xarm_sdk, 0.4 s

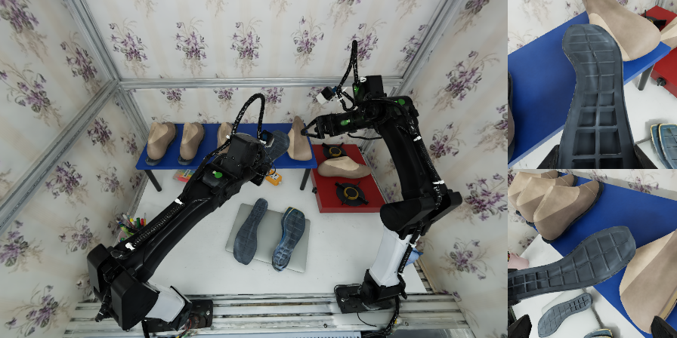R 436 -153 361, 43 69 -59, 58 -71 -40, 94. L 358 25 304, 71 -43 -56, -60 -78 -16, 54. Camera -74 83 789, 64 -6 -76, -8 -100 1
right.set_servo_cartesian([436.2, -152.7, 361.3, -145.5, -44.4, 13.6])
right.set_gripper_position(843)
left.set_servo_cartesian([358.0, 25.4, 304.3, -163.9, -54.7, -50.6])
left.set_gripper_position(485)

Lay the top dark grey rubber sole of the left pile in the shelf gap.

right.set_servo_cartesian([475.7, -234.5, 307.1, -139.2, -18.5, -23.0])
right.set_gripper_position(850)
left.set_servo_cartesian([387.0, 20.5, 308.0, -175.4, -65.3, -16.3])
left.set_gripper_position(112)
